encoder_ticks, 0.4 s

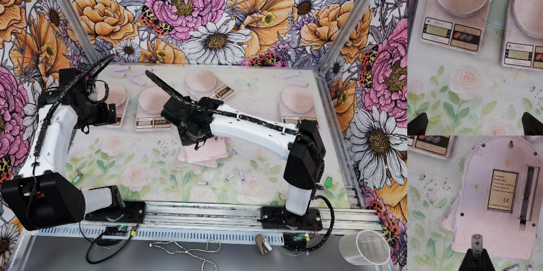R joints 63 106 95 -63 17 40, 231 38 170, 39 10 -92, 34 -94 4, 9. L joints 12 69 64 -60 0 1, 266 362 194, 40 8 -91, 21 -98 0, 93. Camera -167 -12 842, 51 2 -86, 4 -100 0
2760,3256,3128,1330,2243,2501,9,2188,2836,2774,1362,2052,2055,93

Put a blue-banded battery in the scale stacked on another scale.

2679,3196,3025,1459,2267,2444,0,2188,2836,2774,1362,2052,2055,93
